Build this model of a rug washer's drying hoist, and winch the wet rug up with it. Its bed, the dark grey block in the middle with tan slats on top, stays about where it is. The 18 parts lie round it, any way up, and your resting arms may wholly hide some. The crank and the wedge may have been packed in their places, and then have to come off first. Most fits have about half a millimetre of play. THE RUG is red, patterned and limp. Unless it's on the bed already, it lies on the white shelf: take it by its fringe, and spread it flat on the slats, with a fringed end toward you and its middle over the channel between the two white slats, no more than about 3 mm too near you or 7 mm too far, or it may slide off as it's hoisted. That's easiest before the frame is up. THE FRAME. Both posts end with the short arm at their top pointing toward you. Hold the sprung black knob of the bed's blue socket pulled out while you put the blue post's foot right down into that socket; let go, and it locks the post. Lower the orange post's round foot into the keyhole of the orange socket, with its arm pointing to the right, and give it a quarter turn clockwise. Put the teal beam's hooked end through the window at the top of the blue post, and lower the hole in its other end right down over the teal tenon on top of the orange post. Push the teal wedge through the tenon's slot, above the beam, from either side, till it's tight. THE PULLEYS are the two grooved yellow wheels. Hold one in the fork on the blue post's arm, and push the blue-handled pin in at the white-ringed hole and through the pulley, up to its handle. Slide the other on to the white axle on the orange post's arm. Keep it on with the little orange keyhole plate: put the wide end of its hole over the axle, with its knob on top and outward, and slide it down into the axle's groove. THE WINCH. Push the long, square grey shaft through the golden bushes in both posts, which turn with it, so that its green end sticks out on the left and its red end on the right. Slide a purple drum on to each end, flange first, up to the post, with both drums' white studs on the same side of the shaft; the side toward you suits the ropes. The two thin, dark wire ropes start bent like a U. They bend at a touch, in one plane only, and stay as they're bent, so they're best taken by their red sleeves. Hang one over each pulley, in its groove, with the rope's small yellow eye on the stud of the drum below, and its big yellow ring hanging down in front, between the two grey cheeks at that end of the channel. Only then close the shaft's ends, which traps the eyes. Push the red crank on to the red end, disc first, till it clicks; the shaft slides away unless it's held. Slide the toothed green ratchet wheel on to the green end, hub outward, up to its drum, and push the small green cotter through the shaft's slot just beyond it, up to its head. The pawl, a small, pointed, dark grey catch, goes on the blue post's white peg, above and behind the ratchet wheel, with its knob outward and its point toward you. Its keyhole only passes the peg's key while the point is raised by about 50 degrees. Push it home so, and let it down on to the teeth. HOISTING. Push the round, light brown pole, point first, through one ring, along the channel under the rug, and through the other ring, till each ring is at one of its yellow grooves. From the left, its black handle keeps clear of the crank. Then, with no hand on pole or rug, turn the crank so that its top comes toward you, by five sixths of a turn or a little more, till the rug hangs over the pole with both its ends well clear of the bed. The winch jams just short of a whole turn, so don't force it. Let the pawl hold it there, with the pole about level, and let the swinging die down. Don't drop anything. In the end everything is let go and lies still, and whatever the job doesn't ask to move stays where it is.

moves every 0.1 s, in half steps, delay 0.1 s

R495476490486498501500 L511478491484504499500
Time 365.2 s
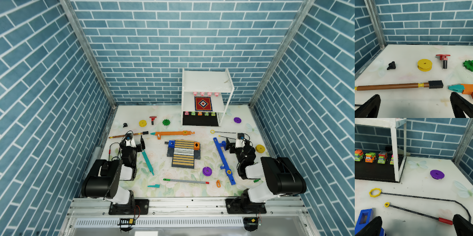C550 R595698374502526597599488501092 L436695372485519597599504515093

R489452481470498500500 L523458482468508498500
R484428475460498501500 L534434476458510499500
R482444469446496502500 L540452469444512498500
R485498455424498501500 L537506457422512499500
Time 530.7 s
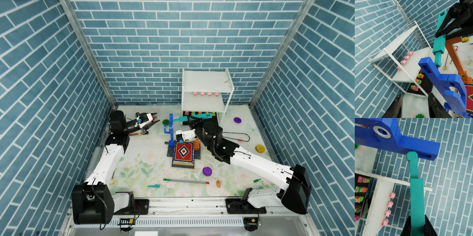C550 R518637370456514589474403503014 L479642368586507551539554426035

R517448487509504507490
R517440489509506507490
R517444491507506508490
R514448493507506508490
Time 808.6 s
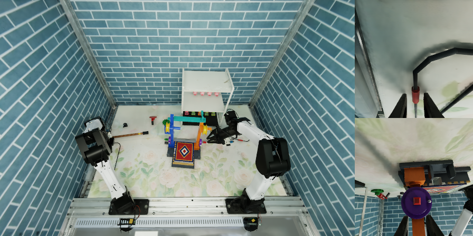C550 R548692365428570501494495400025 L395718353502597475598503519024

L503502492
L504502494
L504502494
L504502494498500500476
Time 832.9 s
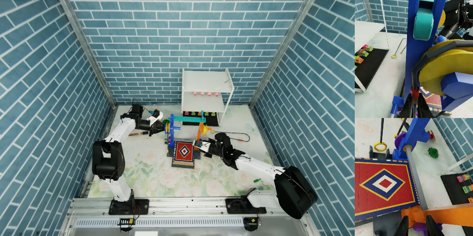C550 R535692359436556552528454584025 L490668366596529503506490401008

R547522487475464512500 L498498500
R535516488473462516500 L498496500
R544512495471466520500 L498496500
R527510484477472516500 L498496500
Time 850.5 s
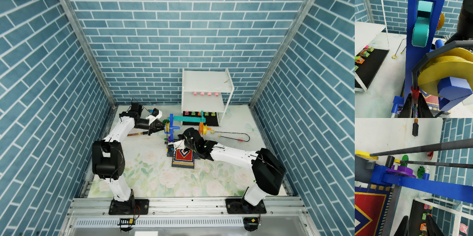C550 R506683368452557567480419555025 L489666366596529503506490401008

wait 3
L502500498
L504500498
L508500497
L510500497
L514500497
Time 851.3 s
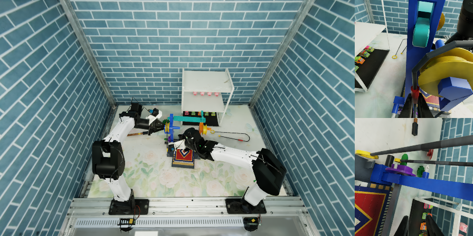C550 R506683368452557567480419555025 L489666366596529503506491401008

L514502495
L512502493
L511500491
L507498491
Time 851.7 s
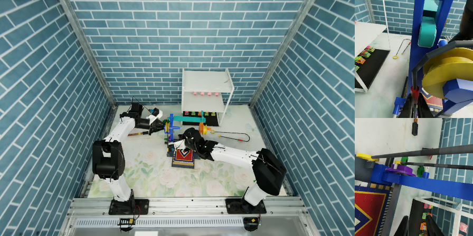C550 R506683368452557567480419555025 L490666367596529504507490401008

L507498491
L507498489
L507498489
L507496491
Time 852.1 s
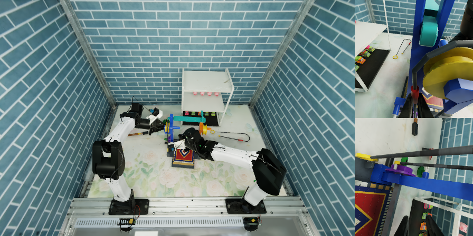C550 R506683368452557567480419555025 L490667367596529504507489401008

L506492494
L502492496
L500496498
hold
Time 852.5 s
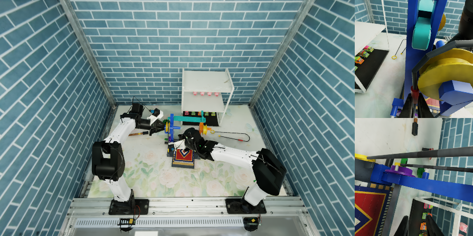C550 R506683368452557567480419555025 L491666366596529504507490401008

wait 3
L498500500
L494500502
L492498503
L488496501
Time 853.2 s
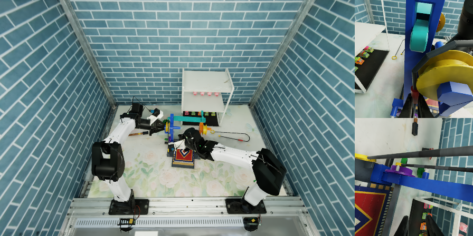C550 R506683368452557567480419555025 L491666366596529504507490401008

L488496503
L492496505
L494496506
L492496507
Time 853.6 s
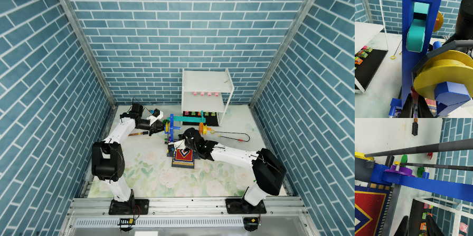C550 R506683368452557567480419555025 L491666365596529503506490401008

L493496509
L495496508
L495500508
L494504506
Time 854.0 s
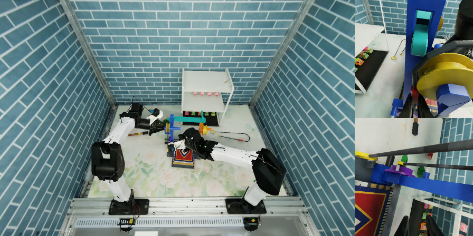C550 R506683368452557567480419555025 L490664365596529503506491401008

L496506504
L498506502
L500506502
L500502500
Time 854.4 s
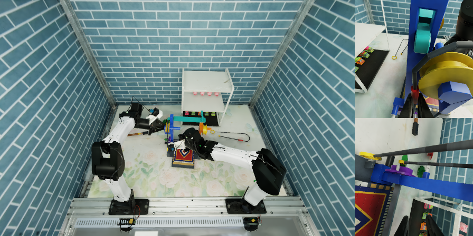C550 R506683368452557567480419555025 L490665366596529503506491401008

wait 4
L502500498496500500493
L504500496494500500493
L504500496494500500493
L504498496
L504498498
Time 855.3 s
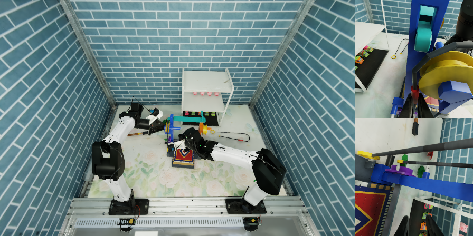C550 R506683368452557567480419555025 L490665365595530503506489401008

L504498498
L504498498
L504498498
hold
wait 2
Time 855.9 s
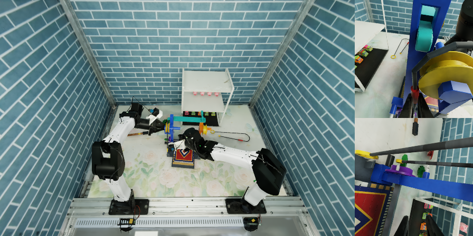C550 R506683368452557567480419555025 L490665365595530503507488401008

hold
hold
hold
R501520492508504497500
R503536486514506493500
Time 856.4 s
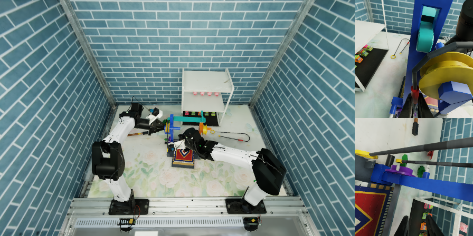C550 R506684368453557567480419555025 L490665365595530503507487401008

R505546484515506491500
R497526490514504495500
R496508496516504499500
R496500500516504501500
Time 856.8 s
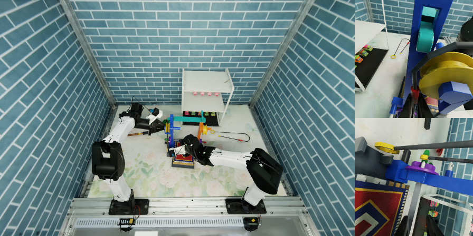C550 R508692365457557570477418553025 L490665365595530503507487401008

R496504496516504499500
R496510494514504497500
R496508494512504497500
R498506494512502497500
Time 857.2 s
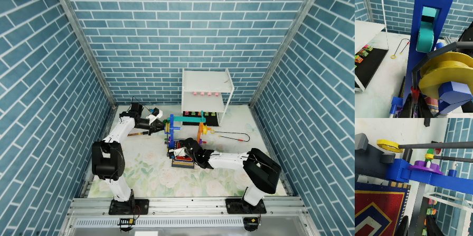C550 R508695365459554573477416549025 L490665365595530503507487401008

R498504496512502497500
R498506496510502497500
R496502496508502497500
R496496496506500498500
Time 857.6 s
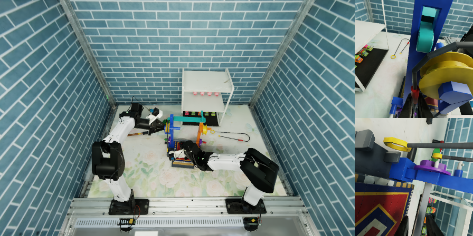C550 R509697364460552576477415547025 L490665365595530503507487401008

R496492496
R496492496
R496494496
R496494496
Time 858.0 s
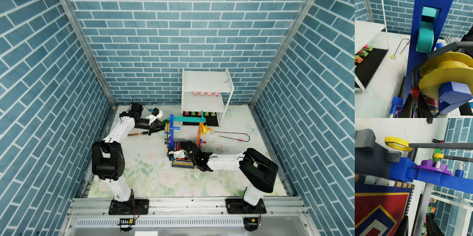C550 R509697364461552576476414546025 L490665365595530503507487401008

R496494498
R498496498
R500496500
hold
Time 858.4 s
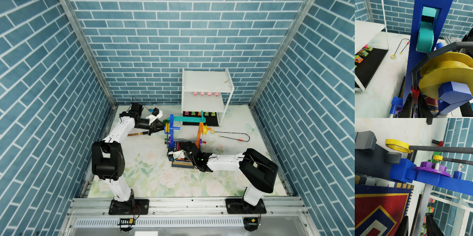C550 R508696364461551577476414545025 L490665365595530503507487401008

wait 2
L502498498
L502498496
L504496496
L504496496
L504496496
L502496496
L502496496
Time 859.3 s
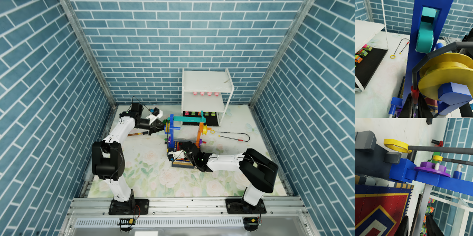C550 R508696364461551577476414545025 L490665365595530503507487401008

L502498498
L502498498
L502498498
hold
hold
